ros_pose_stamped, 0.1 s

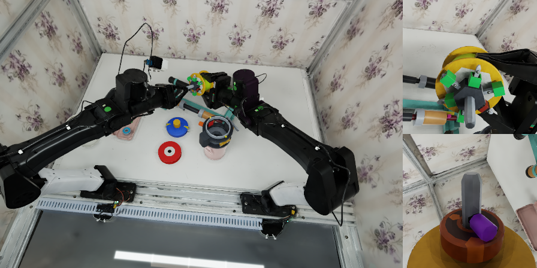R 331 -22 279, 62 74 -25, -39 1 -92, 60. L 274 46 304, 67 -68 -31, -47 -71 53, 25. Camera -188 -47 839, 50 3 -87, 9 -100 2
right_pose: {position: {x: 0.3306, y: -0.0215, z: 0.2794}, orientation: {x: -0.695, y: 0.381, z: -0.116, w: 0.599}}
right_gripper: {position: 0.0597}
left_pose: {position: {x: 0.2739, y: 0.0462, z: 0.3043}, orientation: {x: 0.806, y: -0.080, z: 0.452, w: 0.374}}
left_gripper: {position: 0.0253}

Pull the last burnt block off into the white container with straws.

right_gripper: {position: 0.0524}
left_pose: {position: {x: 0.2750, y: 0.0457, z: 0.3040}, orientation: {x: 0.804, y: -0.080, z: 0.457, w: 0.372}}
left_gripper: {position: 0.0257}
